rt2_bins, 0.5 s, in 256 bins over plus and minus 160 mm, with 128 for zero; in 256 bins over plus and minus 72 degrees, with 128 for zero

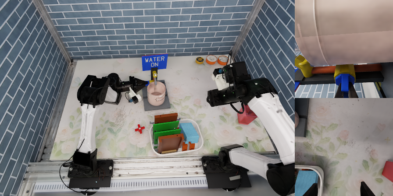R 236 -265 213, 46 8 -89, 17 -98 0, 59. L 444 44 84, 14 -99 1, 7 0 -100, 8. Camera -179 35 836, 57 0 -82, -3 -100 -2

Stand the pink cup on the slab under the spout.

0 128 128 128 128 128 128 92 127 128 128 128 128 128 154
